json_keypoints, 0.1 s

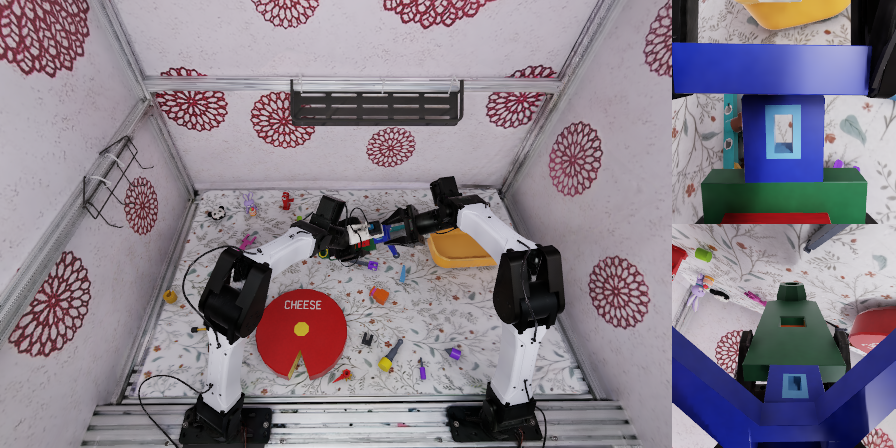R 427 -86 172, 9 86 -51, -93 -12 -36, 48. L 437 -25 119, 34 -69 -64, -92 -12 -36, 60. Camera -129 61 885, 64 -1 -77, -1 -100 0
{"right": {"points": [416.7, -189.3, 232.3, 458.9, -82.4, 183.9, 396.0, -90.3, 159.4]}, "left": {"points": [395.9, 57.1, 195.6, 399.7, -30.2, 104.1, 473.6, -20.7, 133.1]}}

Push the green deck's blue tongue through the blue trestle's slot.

{"right": {"points": [414.0, -197.3, 239.8, 451.0, -90.9, 189.7, 399.5, -97.4, 169.1]}, "left": {"points": [395.7, 56.2, 200.2, 405.3, -32.3, 112.9, 467.7, -24.2, 137.8]}}
